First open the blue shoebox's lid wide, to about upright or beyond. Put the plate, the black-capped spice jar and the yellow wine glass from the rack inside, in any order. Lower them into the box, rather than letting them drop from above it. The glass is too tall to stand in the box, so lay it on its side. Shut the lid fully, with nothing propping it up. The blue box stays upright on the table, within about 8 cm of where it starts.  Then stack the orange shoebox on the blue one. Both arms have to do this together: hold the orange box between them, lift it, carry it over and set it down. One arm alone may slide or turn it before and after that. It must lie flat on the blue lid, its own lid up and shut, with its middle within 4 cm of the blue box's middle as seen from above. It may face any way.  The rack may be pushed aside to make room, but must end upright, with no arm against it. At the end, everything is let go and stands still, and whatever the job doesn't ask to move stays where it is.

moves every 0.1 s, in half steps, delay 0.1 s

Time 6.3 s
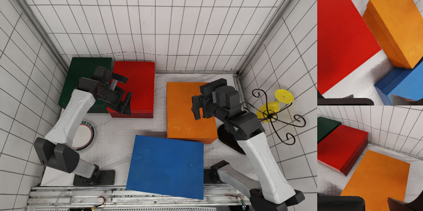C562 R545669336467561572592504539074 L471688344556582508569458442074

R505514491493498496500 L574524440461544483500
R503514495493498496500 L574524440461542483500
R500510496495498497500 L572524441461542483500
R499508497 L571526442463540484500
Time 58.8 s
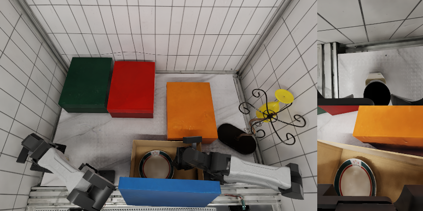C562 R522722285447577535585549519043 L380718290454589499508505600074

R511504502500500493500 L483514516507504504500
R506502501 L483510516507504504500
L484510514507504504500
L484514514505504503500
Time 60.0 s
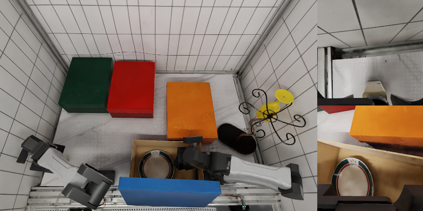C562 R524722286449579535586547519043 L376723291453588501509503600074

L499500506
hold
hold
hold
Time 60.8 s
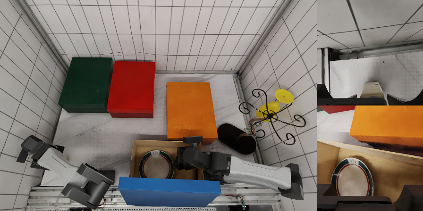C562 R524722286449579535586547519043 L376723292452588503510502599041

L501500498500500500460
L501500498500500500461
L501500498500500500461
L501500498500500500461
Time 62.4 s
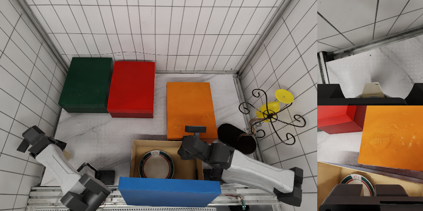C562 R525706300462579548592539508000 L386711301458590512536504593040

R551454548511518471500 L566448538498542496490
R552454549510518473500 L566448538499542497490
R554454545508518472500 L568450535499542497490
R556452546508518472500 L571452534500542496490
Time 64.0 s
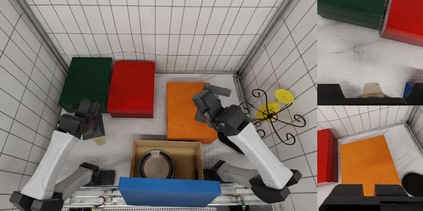C562 R547670333510573568596510475000 L436694319493594534599501517040

R574456525501518472500 L590464511504536493490
R575456523501520472500 L589464508504536493490
R580460519500520474500 L591466504504536493490
R582460515498520473500 L591466504504534493490
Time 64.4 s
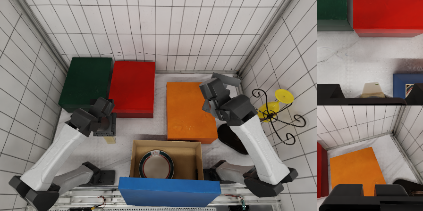C562 R556662339523569569594503465000 L451691320503594534600499494040

R584464509495520474500 L592468503504534493490
R583466506495520474500 L595470502505534491490
R583472499494520475500 L596470500505534491490
R583476495493520477500 L599472500506536490490
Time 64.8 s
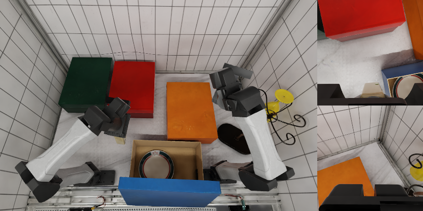C562 R568656343537565566589496454000 L464689319509594532597499475040

R583478490492518479500 L602472499508536491490
R583478488492518479500 L603474497509536489490
R585482484489520479500 L604474496509536489490
R584482481489520479500 L605476494507536488490
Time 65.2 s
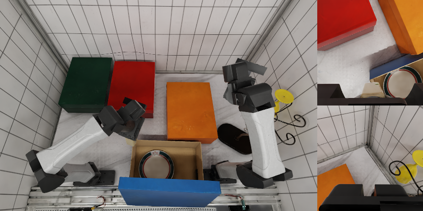C562 R580652343548563561583491445000 L478688316516594529590498457040

R588486479487522480500 L606478492507538488490
R587488476487522480500 L607480491507538488490
R588490475487522480500 L607482486509538489490
R587492474485522482500 L607482483510538487490
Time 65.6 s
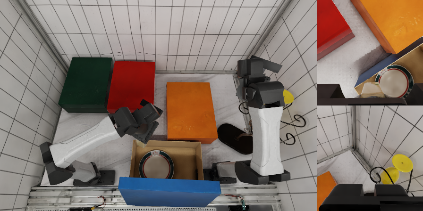C562 R594650342560561552574483435000 L492688314522594527580498440040

R559494480488514485500 L608484482508538486490
R532496489490506489500 L606486481508536486490
R512498496495502492500 L609488480508536486490
R506498499496500495500 L608492477508538486490
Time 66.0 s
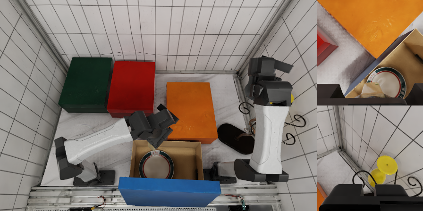C562 R601649339566560546569477431000 L506689310528593524568498426040

R506498499 L607494474508538486490
R506498499 L606494473508538486490
R504498498 L607498472508538486490
R504498498 L606500469508538484490
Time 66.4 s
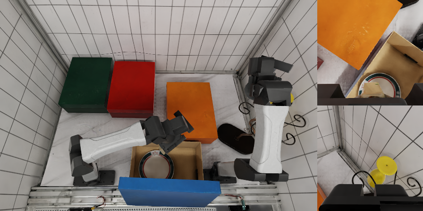C562 R602649339567559545568476431000 L521692304534592519551499414040

L604504468508538484490
L603506467508538484490
L603510467508538484490
L603514467508538484490
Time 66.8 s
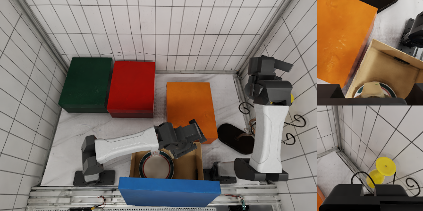C562 R602649339567559545568475431000 L532696300538591515536500407040

L580504474507528485490
L569510479507522485490
L558512482505516484490
L557516484505516484490
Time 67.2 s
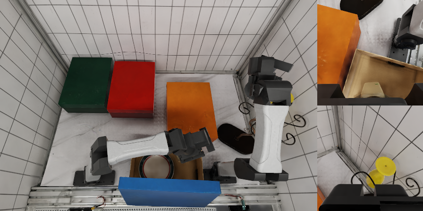C562 R602649339567559545568475431000 L539700296541590512525501403040

L547518484503512488490
L534526486502508492490
L526526488501506494490
L522524490501504494490
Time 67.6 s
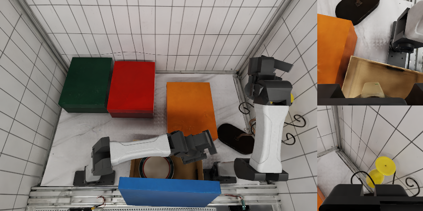C562 R602649339567559545568475431000 L542704295544589511522501402040

L524518491501504491490
L527514491501502491490
L527512491501502491490
L526508492501502491490
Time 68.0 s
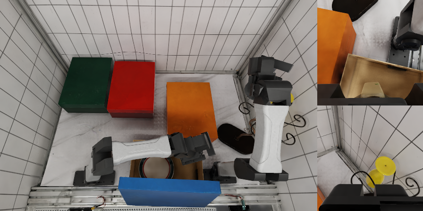C562 R602649339567559545568475431000 L542708295543590511521501402040

L524508491501502491490
L522504490501502491490
L522500490501502491490
L524494491501502491490
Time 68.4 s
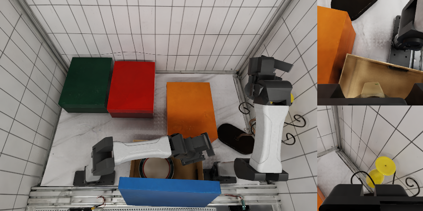C562 R602649339567559545568475431000 L542710295543590511521501402040

L524490491501502491490
L522490490501502491490
L522490490501502491490
L520492491500502493490
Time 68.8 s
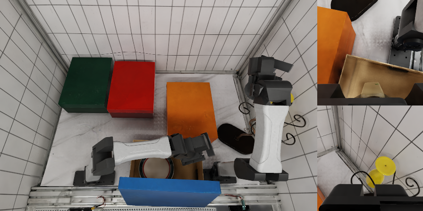C562 R602649339567559545568475431000 L543710295544589511521501402040

L516492493
L509494496
L507494500
L506496501
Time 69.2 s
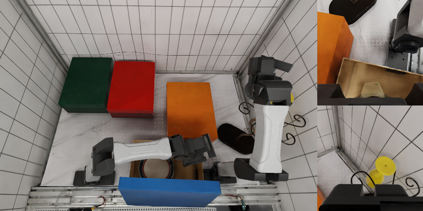C562 R602649339567559545568475431000 L544709294546588510520501402040

L506496501
hold
hold
hold
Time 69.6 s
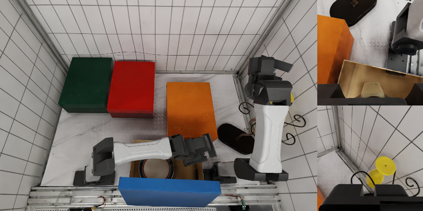C562 R602649339567559545568475431000 L545709294547588510520501402040

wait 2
L498518499
L498534496
L498536496
L491546495
L491546495501500506490
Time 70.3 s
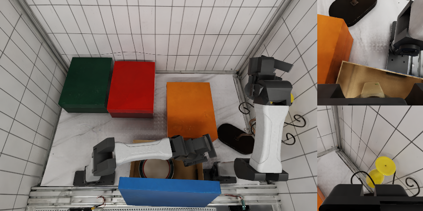C562 R602649339567559545568475431000 L545712294547587510520501402040

L494542494
L493538496
L492536498
L490534501
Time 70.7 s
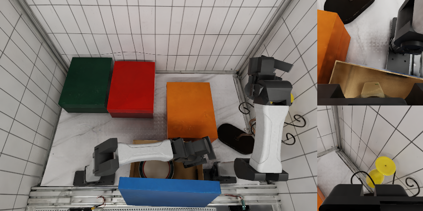C562 R602649339567559545568475431000 L546716293547588510519501402040

L490534501
L490536501
L490538501
L488532500
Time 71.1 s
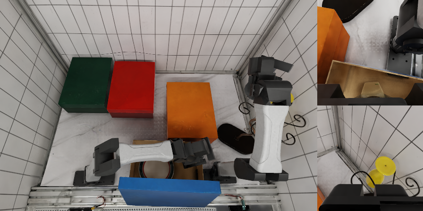C562 R602649339567559545568475431000 L546719293547587510519501402040

L488526500
L488520500
L488518500
L488518500
